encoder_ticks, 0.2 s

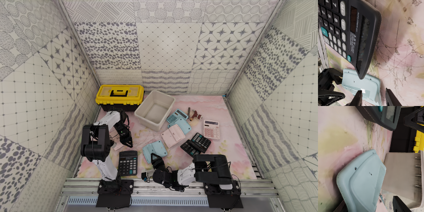R joints 87 115 41 41 51 -64, 152 92 38, 80 48 -36, 30 19 93, 54. L joints -1 102 69 -79 19 -110, 224 244 77, -37 -34 -86, 83 29 -47, 32. Camera -116 55 883, 64 1 -77, 1 -100 0
3037,3356,2515,2509,2629,1322,54,2035,3214,2836,1145,2265,802,32

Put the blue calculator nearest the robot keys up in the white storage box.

3027,3349,2530,2482,2612,1316,11,2020,3147,2891,1085,2259,990,32
